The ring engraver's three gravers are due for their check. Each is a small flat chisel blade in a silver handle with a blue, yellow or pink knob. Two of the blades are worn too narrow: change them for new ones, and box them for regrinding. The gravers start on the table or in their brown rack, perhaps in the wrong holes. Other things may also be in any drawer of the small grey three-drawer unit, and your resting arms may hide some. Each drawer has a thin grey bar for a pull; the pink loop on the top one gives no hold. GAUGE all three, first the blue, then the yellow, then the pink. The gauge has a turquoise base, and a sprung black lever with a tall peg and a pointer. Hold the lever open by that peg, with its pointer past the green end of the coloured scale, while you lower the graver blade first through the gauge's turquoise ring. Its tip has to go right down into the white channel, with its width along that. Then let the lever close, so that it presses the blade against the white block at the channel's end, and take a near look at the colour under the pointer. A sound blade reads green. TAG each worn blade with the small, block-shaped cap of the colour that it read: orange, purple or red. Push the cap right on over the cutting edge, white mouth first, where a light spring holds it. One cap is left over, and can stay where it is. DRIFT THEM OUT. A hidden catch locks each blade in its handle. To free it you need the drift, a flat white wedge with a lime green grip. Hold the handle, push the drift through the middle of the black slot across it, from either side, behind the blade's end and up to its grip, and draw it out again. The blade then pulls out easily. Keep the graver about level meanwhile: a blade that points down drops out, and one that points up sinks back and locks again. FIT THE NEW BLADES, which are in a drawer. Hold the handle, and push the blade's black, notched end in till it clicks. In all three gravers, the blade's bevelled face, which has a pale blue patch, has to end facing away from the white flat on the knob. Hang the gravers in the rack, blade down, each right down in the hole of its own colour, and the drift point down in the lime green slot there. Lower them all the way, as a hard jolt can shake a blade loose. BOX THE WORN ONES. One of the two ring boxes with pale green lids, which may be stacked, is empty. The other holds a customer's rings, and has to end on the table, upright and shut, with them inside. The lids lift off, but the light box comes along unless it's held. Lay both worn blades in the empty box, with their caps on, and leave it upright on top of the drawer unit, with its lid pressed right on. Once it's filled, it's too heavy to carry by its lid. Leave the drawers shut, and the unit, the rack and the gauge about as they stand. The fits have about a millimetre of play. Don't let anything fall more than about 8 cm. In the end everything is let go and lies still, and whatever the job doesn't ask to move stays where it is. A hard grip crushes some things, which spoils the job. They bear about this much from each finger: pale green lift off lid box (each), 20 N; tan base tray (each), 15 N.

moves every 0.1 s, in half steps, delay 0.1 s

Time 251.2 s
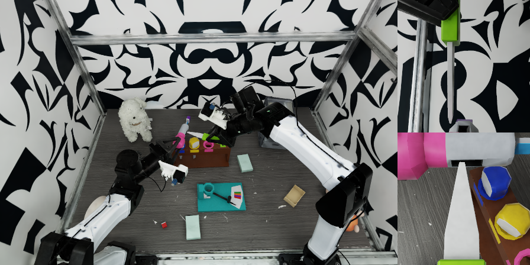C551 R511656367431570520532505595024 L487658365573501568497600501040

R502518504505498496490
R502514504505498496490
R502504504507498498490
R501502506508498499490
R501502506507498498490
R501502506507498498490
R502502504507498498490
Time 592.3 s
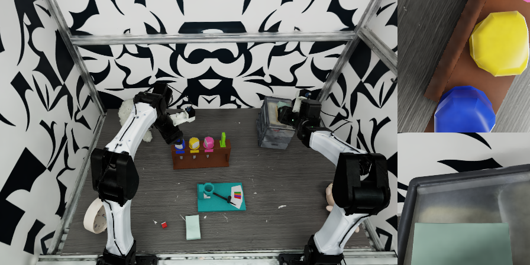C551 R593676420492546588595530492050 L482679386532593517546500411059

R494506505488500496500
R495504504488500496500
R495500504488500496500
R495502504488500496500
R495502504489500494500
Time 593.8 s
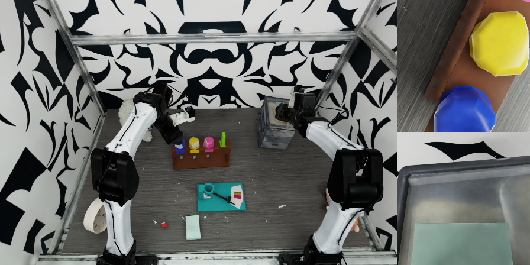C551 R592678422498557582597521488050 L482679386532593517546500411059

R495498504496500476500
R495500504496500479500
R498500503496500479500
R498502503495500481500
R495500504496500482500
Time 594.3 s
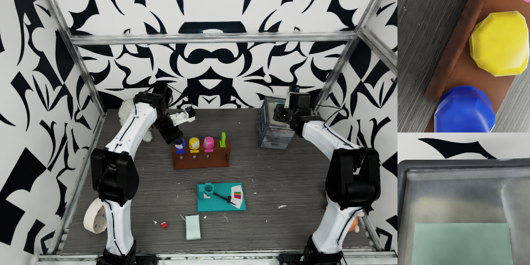C551 R591679422504558581599511487050 L482679386532593517546500411059

R495496504496498482500
R495498504498498486500
R495498504499498489500
R498500503499500492500
R498504503498500493500
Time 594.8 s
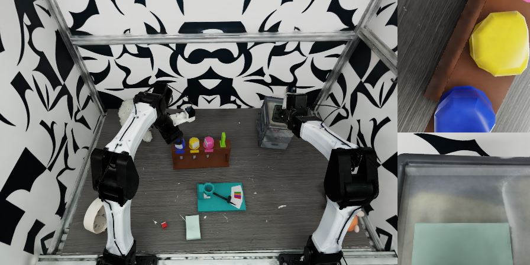C551 R590679422507558581599505488050 L482679386532593517546500411059

R498506503498500493500
R498508503498498493500
R498512503498498493500
R496514502498498493500
R497514500496500495500
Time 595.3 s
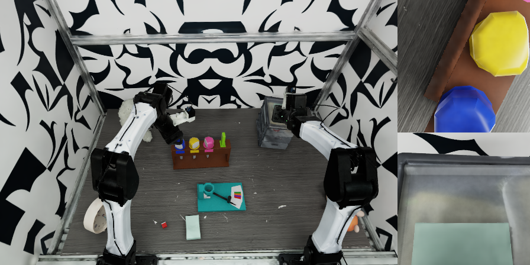C551 R590680423507558581599505488050 L482679386532593517546500411059

R497514500496500495500
R498512499496500495500
R498512499496500495500
R497512498496500495500
R498512499496500495500
R498512499496498495500
R498508499
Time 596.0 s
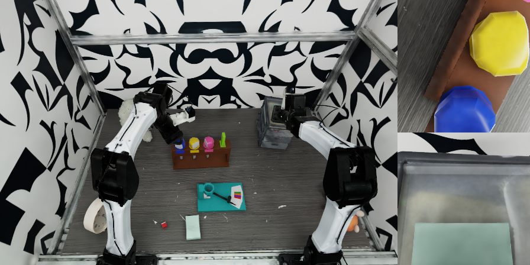C551 R590680423508558581599503487050 L482679386532593517546500411059

R498506499
R498506499
R498506499
R498504499
R498504499
R498504499
R498504499
R498504499
R498504499
R498504499
R498504499
R498504499
R498504499
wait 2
R500504497
hold
R501506498
R501506498
R501508498
R501508498
R501510498
R501508498
R501508498
R501508498
R501508498
R501508498
R501508498
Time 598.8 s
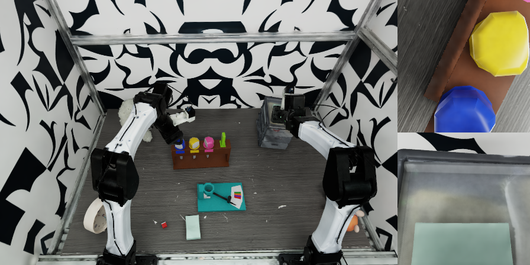C551 R590681423509558581599502488050 L482679386532593517546500411059

R501508498
R501506498
R501506498
R503502500
R503500500500500500500
R503498500500500500514
R503498500
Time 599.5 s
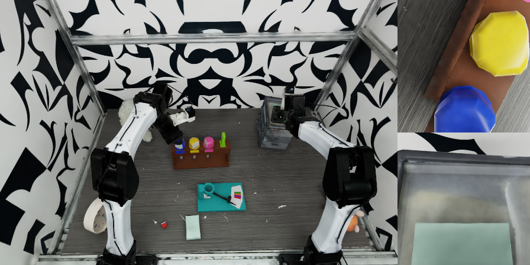C551 R590681423509558581599502488053 L482679386532593517546500411059

R504494501500500500514
R503474502506500499506
R503470500
R502468494503500500500
R501450488
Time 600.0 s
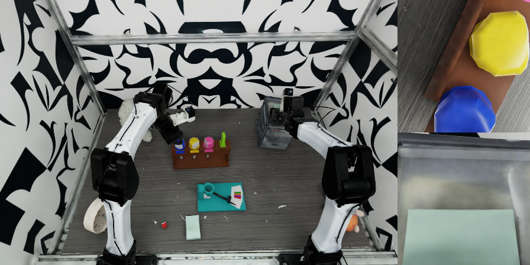C551 R590684422509560579599501488068 L482679386532593517546500411059

R501434483
R499414469507500501500
R498396460514502501500
R498392435527502501500
R500400409536502500500
R503418396544504499500
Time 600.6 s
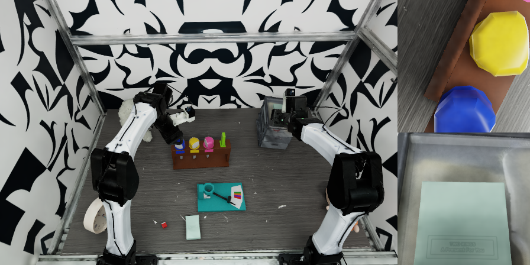C551 R589680413508562578599501489068 L482679386532593517546500411059

R505416402556506500500
R502420423568508500500
R498422438578508500500
R497432452577508499500
R496438459574508499500
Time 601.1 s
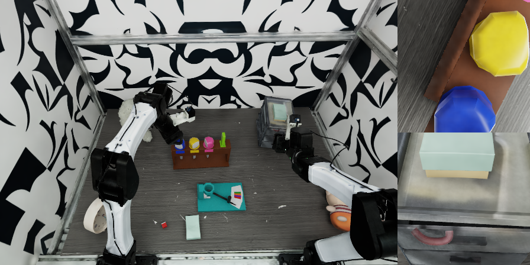C551 R587684390508548587600501490068 L482679386532593517546500411059

R498432473563508501500
R499428484554508502500
R504420498544508502500
R506428502536506503500
R508434506528506504500
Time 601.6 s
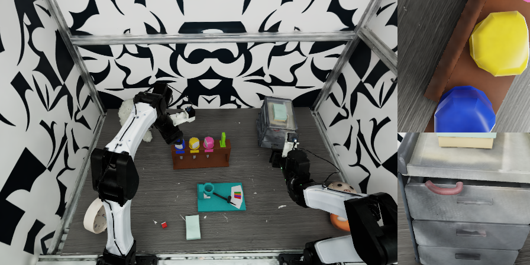C551 R585688382509532594600499490068 L482679386532593517546500411059

R508442506523506503500
R508444506522506504500
R508446506520504503500
R506448505520504503500
R506450505518504504500
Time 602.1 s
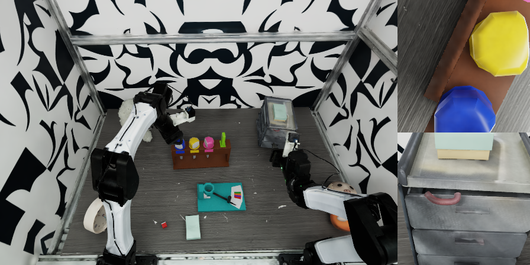C551 R585687382510528595599500490068 L482679386532593517546500411059

R506454505518504504500
R506464502513504503500
R503476502509502502500
R502490501
hold
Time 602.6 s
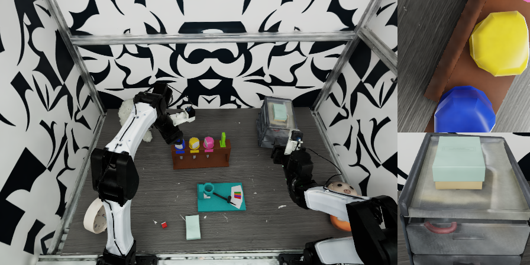C551 R586681383511521597599502488068 L482679386532593517546500411059

hold
hold
hold
hold
hold
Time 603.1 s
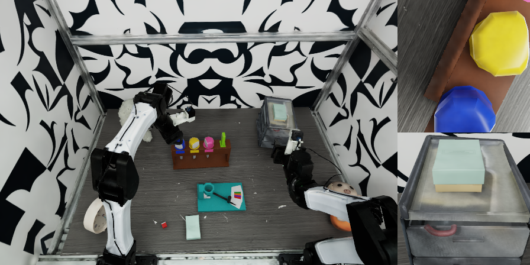C551 R586681383511521597599502488068 L482679386532593517546500411059

hold
hold
hold
hold
hold
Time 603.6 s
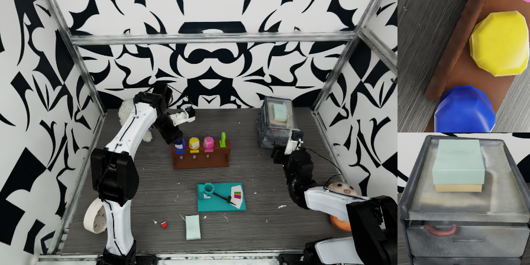C551 R586681383511521597599502488068 L482679386532593517546500411059

hold
hold
hold
hold
hold
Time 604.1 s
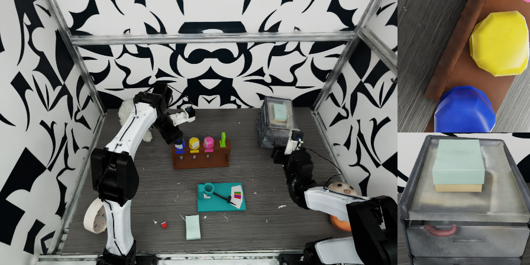C551 R586681383511521597599502488068 L482679386532593517546500411059

done
